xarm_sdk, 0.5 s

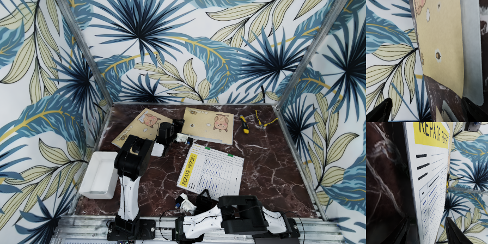R 129 -17 52, 87 -29 -39, 36 -14 92, 50. L 503 88 70, 78 -50 -38, -32 20 -93, 92. Camera -105 79 896, 62 0 -79, -1 -100 -1
right.set_servo_cartesian([129.1, -17.2, 52.3, 112.8, -1.2, 71.0])
right.set_gripper_position(460)
left.set_servo_cartesian([502.9, 87.9, 69.8, -112.1, 0.0, -122.3])
left.set_gripper_position(846)

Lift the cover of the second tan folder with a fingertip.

right.set_servo_cartesian([129.1, -17.3, 52.6, 112.8, -1.1, 71.0])
right.set_gripper_position(464)
left.set_servo_cartesian([504.1, 87.6, 60.1, -111.3, -0.2, -122.3])
left.set_gripper_position(848)
